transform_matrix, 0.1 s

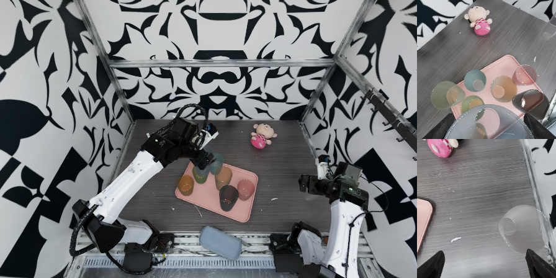R 196 -370 197, 59 -6 -80, -10 -100 0, 89. L 267 67 305, 41 -55 -72, -80 -60 0, 81. Camera -146 61 896, 63 0 -78, 0 -100 0
right matrix: 0.799 -0.098 0.594 0.196 -0.075 -0.995 -0.062 -0.370 0.597 0.005 -0.802 0.197; gripper: 0.089
left matrix: 0.436 -0.799 0.414 0.267 -0.578 -0.601 -0.551 0.067 0.690 0.001 -0.724 0.305; gripper: 0.081

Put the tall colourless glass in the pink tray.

right matrix: 0.803 -0.146 0.578 0.182 -0.120 -0.989 -0.083 -0.397 0.584 -0.003 -0.812 0.198; gripper: 0.090
left matrix: 0.403 -0.826 0.394 0.228 -0.587 -0.564 -0.581 0.061 0.702 0.003 -0.712 0.293; gripper: 0.074
